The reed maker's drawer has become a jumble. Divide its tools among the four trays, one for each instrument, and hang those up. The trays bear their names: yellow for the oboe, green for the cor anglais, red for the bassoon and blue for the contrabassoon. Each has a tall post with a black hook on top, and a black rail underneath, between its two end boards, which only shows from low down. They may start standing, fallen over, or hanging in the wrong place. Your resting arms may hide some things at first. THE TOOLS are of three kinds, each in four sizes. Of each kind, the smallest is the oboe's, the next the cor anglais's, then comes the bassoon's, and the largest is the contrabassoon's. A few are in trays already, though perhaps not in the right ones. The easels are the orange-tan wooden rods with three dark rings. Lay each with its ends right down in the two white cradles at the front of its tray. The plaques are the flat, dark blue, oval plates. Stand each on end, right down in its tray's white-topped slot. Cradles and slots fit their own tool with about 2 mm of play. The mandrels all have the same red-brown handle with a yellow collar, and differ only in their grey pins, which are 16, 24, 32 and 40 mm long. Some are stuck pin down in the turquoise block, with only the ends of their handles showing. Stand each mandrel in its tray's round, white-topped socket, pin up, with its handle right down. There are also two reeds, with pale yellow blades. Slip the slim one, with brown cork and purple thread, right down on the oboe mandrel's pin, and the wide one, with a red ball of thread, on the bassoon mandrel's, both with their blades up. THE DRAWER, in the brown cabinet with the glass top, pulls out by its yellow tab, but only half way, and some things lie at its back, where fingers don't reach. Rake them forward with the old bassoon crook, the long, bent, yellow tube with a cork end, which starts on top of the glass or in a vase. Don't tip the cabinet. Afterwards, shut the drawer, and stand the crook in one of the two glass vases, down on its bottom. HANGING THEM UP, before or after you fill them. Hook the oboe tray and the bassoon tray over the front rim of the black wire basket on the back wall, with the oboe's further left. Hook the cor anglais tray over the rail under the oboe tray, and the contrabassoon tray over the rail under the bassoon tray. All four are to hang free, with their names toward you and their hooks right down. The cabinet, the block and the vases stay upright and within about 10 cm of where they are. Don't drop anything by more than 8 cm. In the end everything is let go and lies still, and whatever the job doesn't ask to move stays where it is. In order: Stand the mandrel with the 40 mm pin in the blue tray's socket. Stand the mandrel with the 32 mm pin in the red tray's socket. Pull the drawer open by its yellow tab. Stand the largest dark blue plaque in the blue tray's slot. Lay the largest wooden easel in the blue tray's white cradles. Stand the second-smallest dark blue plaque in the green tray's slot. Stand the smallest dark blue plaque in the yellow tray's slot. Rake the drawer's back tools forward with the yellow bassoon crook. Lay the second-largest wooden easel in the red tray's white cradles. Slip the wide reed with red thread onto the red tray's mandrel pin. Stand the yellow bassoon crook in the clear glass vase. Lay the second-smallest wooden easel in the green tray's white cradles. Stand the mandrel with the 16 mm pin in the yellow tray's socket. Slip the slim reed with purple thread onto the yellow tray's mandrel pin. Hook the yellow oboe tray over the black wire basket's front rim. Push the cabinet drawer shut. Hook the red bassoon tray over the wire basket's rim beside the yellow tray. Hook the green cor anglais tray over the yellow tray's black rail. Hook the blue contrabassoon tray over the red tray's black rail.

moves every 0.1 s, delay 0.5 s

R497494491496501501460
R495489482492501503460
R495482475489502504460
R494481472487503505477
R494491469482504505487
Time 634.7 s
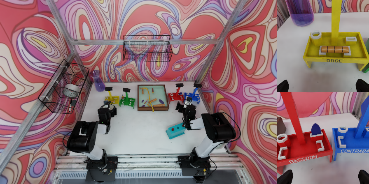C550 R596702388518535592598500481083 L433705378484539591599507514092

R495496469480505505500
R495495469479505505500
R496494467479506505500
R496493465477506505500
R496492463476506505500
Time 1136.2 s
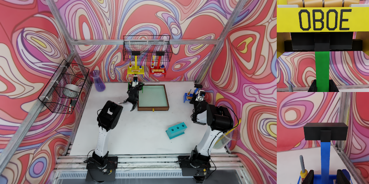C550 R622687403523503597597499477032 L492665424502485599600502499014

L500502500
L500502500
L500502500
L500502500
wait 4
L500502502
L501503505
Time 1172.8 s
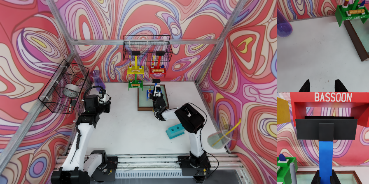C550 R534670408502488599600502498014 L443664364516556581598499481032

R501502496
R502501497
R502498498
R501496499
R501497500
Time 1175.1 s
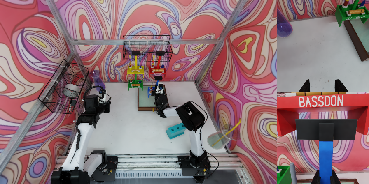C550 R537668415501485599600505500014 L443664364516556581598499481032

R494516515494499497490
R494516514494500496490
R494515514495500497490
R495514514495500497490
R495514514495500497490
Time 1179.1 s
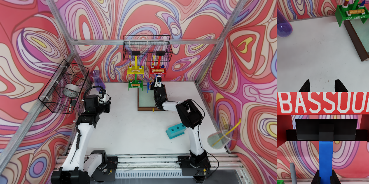C550 R536666427500489599600503500014 L443664364516556581598499481032

R498504508
R498505508
R499505508
R500503508
R500502507
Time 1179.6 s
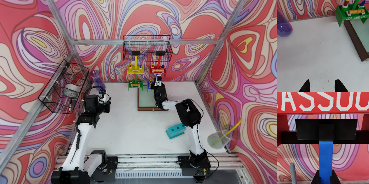C550 R536665430500487599600504500014 L443664364516556581598499481032

R500501507
R500501505
R499501504
R499501503
R499501503
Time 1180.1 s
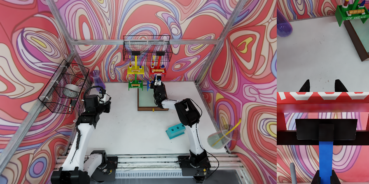C550 R536666433500488599600503500014 L443664364516556581598499481032

R499501503
R499501503
R499501503
R499501503
R499501503
R499501503
R499501503
R499501503
R499501503
R499503503
R499506502
R499508502498499499490
R498511501497499499490
R497513501497499499490
R497514500497499499490
R498516500497499499490
R498516500
R498516500499499499490
R498516499500499499490
R498516499501500499490
R499513499
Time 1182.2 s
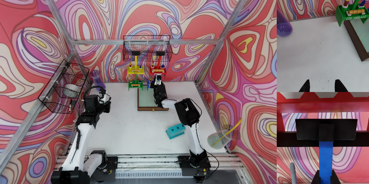C550 R536666433500487599600504501014 L443664364516556581598499481032

R499511499
R499509499
R499508499
R499508499
R500508499
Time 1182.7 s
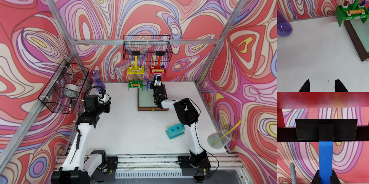C550 R536668433499485599600505501014 L443664364516556581598499481032

R500507499
R501507499
R501507499
R501507499
R501506499
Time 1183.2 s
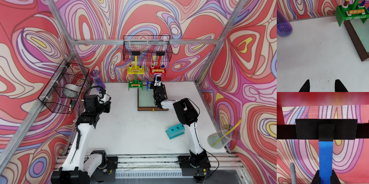C550 R536668433500485599600505501014 L443664364516556581598499481032

R501506499
R501506500
R500506500
R500505500
R500506500
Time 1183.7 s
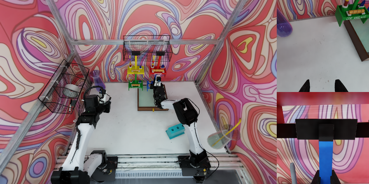C550 R536669433500484599600504501014 L443664364516556581598499481032

R500505501
R500505501
R500505501
R500505501
R500505501
R499505500
R499505500
R501504502500500499490
R502503503502500499490
R501503502501500499520
R500503502501500500520
R501503502501500499516
R501498502
R501493501504500500500
R501491501504500500500
R499492493504500500500
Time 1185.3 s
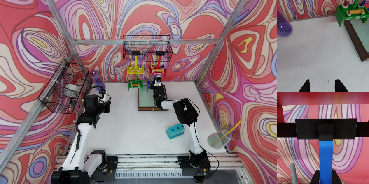C550 R536670433500485599600504501032 L443664364516556581598499481032

R498493485504499500500
R498495478503499500500
R500494477
R498487478503500501500
R497484481503500501500
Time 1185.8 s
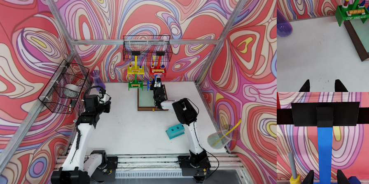C550 R536672433500486599600504501033 L443664364516556581598499481032

R497482483504500501500
R498479485504501502500
R500478485504501502500
R500477485504501502500
R500476485505501502500
